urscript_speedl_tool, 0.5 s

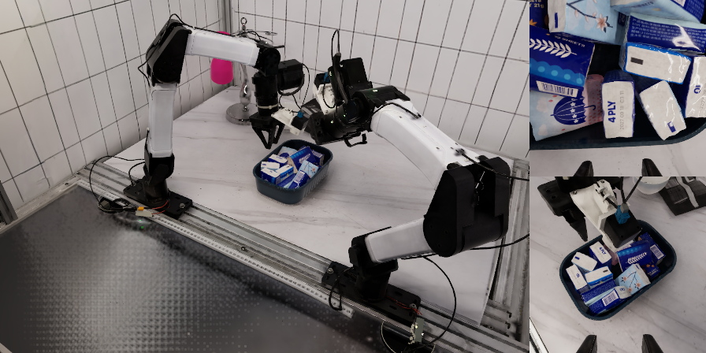R 133 474 814, -25 65 72, 94 0 33, 29. L 22 597 973, 10 99 -13, -56 -5 -83, 33. Camera 718, 0 59 81, 100 -1 0

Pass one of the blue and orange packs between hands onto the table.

speedl(in_tool([0.000, 0.000, 0.000, 0.00, 0.00, 0.01]), a=5) # right
rq_move(171) # right
speedl(in_tool([-0.002, 0.001, 0.060, 0.00, 0.02, -0.02]), a=5) # left
rq_move(160) # left
